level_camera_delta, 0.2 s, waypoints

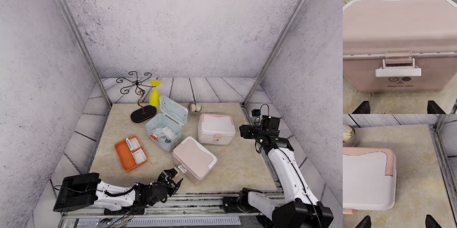R 420 655 457, 4 65 76, 100 0 -5, 61. L 34 794 249, 66 35 66, 70 3 -72, 61. Camera 900, 1 76 65, 100 -1 0

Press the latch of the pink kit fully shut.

R500500500500500500501 L523481517510501483501
